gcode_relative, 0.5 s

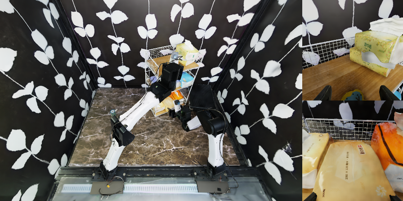R 479 -119 53, 87 41 -27, 42 -91 1, 76. L 473 -67 464, 98 -21 -3, -21 -98 0, 64. Camera -128 66 870, 64 -1 -77, 0 -100 1

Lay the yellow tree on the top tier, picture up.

T1 G91 G1 X-0.2 Y-2.0 Z-11.1 A-0.3 B-0.2 C0.3 S41.6
T2 G91 G1 X-60.3 Y-18.5 Z12.9 A0.1 B-0.2 C-0.1 S65.3
